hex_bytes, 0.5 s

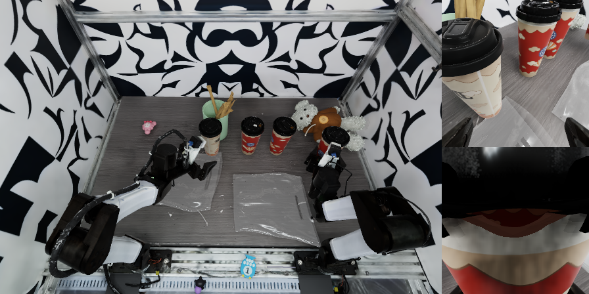R 391 722 437, 41 9 90, 91 -3 -41, 72. L -56 723 424, 69 38 62, 67 -2 -74, 88. Camera 854, 0 84 54, 100 0 0

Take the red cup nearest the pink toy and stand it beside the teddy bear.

7EEA909B736C7F482A3597276F8850A5E802744017
